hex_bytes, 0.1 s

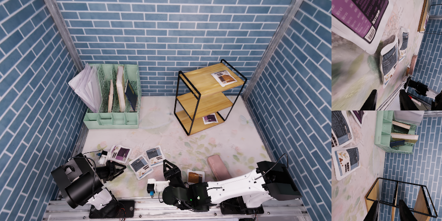R 17 717 284, -39 27 88, -13 -96 23, 29. L -203 841 306, 76 54 36, 48 -84 26, 30. Camera 898, 2 77 64, 100 -2 0

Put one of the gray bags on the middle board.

800800800800800800AA78028078007FE80C80DA98
